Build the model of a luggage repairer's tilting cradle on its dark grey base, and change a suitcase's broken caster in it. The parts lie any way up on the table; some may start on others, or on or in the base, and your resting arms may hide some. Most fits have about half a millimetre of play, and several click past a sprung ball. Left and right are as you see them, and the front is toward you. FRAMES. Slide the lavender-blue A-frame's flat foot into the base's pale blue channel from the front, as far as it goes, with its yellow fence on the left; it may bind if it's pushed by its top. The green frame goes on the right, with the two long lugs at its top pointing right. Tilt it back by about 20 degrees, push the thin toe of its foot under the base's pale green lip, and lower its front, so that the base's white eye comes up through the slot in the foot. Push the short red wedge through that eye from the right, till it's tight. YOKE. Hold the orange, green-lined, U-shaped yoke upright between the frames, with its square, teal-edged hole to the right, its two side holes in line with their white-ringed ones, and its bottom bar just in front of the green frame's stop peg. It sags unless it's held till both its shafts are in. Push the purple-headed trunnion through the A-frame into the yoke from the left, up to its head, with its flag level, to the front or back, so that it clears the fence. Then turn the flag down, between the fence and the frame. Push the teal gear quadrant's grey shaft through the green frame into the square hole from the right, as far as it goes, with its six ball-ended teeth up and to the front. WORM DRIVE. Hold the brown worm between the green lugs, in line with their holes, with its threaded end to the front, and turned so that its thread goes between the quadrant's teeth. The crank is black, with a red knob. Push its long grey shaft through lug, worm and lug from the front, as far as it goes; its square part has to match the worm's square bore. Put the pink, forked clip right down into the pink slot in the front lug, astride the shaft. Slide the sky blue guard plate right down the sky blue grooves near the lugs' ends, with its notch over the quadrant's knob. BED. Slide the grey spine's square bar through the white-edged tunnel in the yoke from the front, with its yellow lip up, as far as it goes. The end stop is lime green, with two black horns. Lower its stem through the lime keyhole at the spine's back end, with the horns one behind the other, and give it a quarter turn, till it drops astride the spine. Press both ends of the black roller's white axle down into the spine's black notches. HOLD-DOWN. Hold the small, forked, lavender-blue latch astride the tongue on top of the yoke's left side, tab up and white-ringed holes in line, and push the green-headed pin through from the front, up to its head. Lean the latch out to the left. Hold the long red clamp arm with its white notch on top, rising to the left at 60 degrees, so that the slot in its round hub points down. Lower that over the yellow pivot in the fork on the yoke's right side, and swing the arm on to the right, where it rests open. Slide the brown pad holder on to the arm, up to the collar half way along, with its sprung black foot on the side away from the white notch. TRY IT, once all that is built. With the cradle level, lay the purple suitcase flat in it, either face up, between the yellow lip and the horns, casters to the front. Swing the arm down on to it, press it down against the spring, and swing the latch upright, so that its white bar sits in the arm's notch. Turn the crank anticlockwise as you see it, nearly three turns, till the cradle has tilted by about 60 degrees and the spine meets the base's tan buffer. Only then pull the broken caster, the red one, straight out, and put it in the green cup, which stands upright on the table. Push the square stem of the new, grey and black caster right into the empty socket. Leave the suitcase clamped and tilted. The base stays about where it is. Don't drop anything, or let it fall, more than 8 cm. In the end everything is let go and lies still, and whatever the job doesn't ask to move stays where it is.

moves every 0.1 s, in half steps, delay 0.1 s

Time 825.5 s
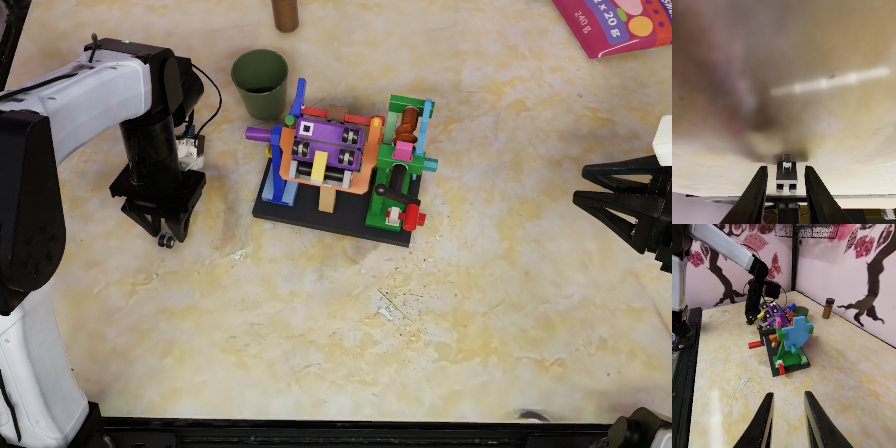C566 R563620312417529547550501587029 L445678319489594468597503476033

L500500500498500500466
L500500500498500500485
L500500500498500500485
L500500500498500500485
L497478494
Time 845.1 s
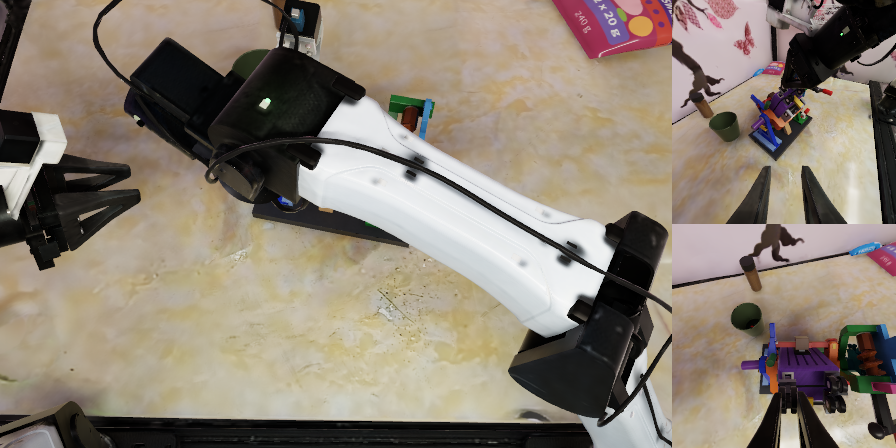C566 R496624334514572568597503477016 L454624312585528544546500411028

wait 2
R500502500
hold
R498504500
R498506500
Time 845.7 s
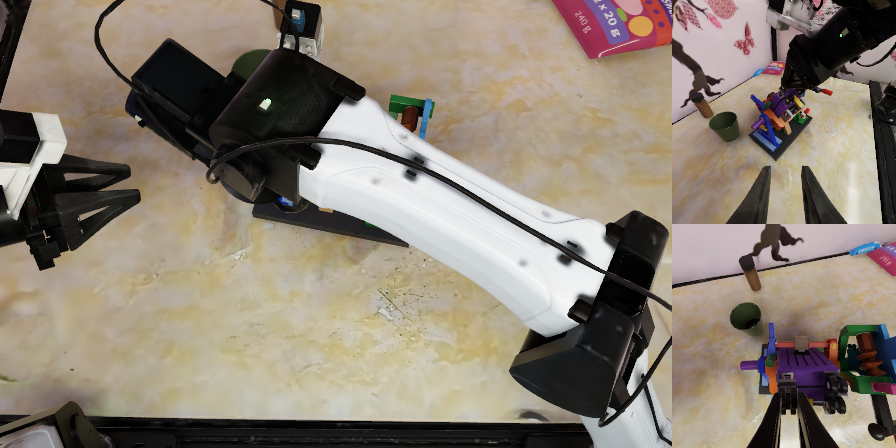C566 R496624334514572568597503477016 L454624312585528544546500411028

R498506500
R498508500
R498506502
R498506502
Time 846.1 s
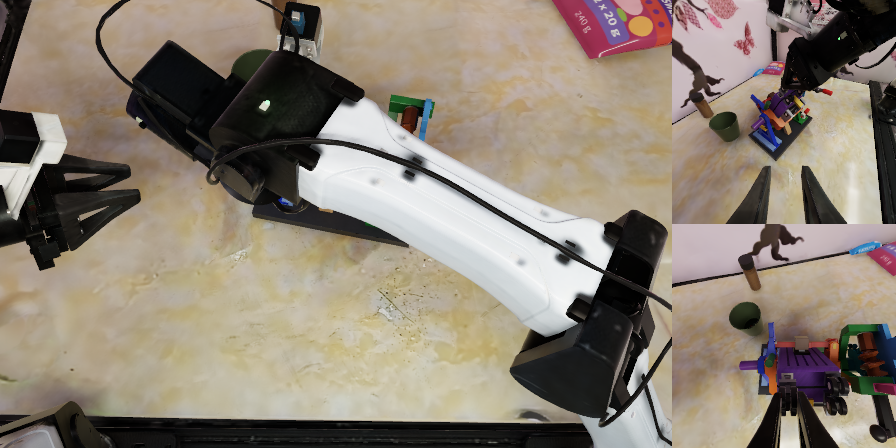C566 R496625334514572568597503477016 L454624312585528544546500411028

R498504502
R498506502
R498506502
R498506502
